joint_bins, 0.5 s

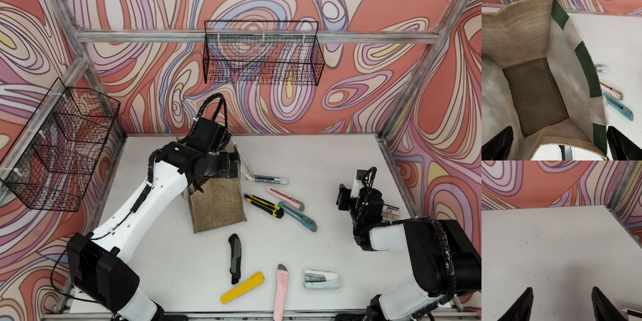R joints 2 93 26 45 9 2, 407 -319 95, 92 -12 -38, -13 -99 2, 60. L joints -28 91 93 -55 -6 -24, 372 122 260, 56 -19 -80, -8 -98 17, 92. Camera -117 60 888, 63 0 -77, 0 -100 0

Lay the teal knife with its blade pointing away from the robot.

135 102 152 29 101 93 165 128 128 128 128 128 128 255
